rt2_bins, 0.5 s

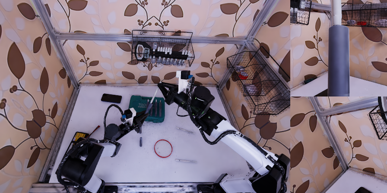R 357 -1 421, 70 72 4, 67 -63 -41, 8. L 315 66 253, 52 -82 25, -85 -53 2, 13. Camera -107 92 909, 63 -3 -77, -2 -100 3

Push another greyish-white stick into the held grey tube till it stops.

0 128 129 128 128 128 128 255 128 128 129 127 127 128 255
